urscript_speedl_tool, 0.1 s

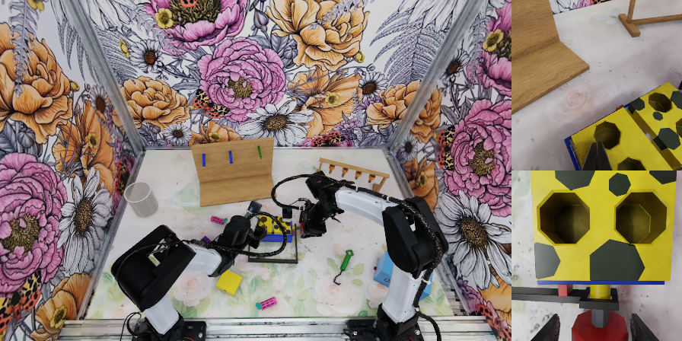R 169 839 450, -35 94 0, 3 1 100, 54. L 11 807 459, 46 45 76, 85 1 -52, 0. Camera 880, 0 76 65, 100 0 0

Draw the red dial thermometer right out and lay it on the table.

speedl(in_tool([-0.005, -0.001, 0.002, 0.00, 0.00, 0.00]), a=5) # right
rq_move(109) # right
speedl(in_tool([0.000, 0.000, 0.000, 0.00, 0.00, 0.00]), a=5) # left
rq_move(255) # left
